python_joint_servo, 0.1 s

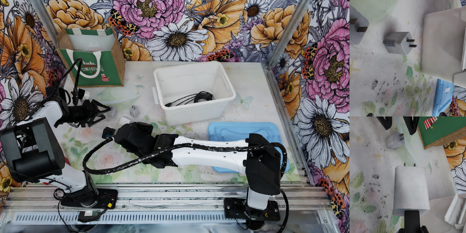R joints 76 105 81 -18 37 -29, 209 149 194, 74 44 -52, 65 -25 72, 12. L joints 25 86 50 -39 54 -10, 310 296 125, 48 -68 -56, 18 -54 82, 55. Camera -162 -7 844, 55 2 -83, 6 -100 2
right.servo_j([1.325, 1.830, 1.416, -0.310, 0.653, -0.500])
right.gripper.move(0.012)
left.servo_j([0.438, 1.497, 0.880, -0.686, 0.944, -0.166])
left.gripper.move(0.055)

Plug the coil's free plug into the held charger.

right.servo_j([1.263, 1.652, 1.357, -0.370, 0.436, -0.335])
right.gripper.move(0.000)
left.servo_j([0.377, 1.488, 0.954, -0.699, 0.749, -0.042])
left.gripper.move(0.056)
